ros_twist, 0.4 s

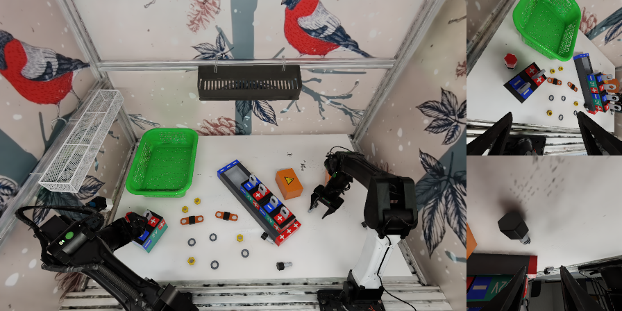R 292 -260 58, -31 31 -90, -71 -70 0, 46. L 172 370 215, 61 -19 -76, 29 -85 45, 90. Camera -111 72 887, 64 -1 -77, -2 -100 0

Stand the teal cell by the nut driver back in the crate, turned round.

right_twist: {linear: {x: 0.001, y: 0.000, z: 0.001}, angular: {x: 0.00, y: 0.00, z: 0.00}}
right_gripper: {position: 0.046}
left_twist: {linear: {x: 0.030, y: -0.012, z: -0.030}, angular: {x: 0.07, y: 0.61, z: 0.34}}
left_gripper: {position: 0.090}
